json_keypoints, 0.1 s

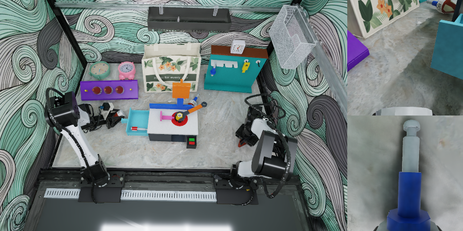R 208 -386 27, 13 -17 -98, -68 -74 4, 44. L 344 278 27, 49 -84 -24, -86 -51 0, 44. Camera -194 -12 931, 51 0 -86, 1 -100 1
{"right": {"points": [191.7, -364.9, 143.8, 229.4, -362.2, 25.5, 186.1, -409.2, 27.9]}, "left": {"points": [284.9, 378.7, 54.9, 316.5, 262.0, 26.5, 371.4, 294.2, 26.6]}}

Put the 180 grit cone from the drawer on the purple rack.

{"right": {"points": [198.3, -363.7, 143.5, 226.5, -376.6, 27.1, 213.3, -391.6, 27.3]}, "left": {"points": [285.8, 379.5, 59.0, 336.7, 274.3, 30.0, 353.9, 284.4, 30.2]}}
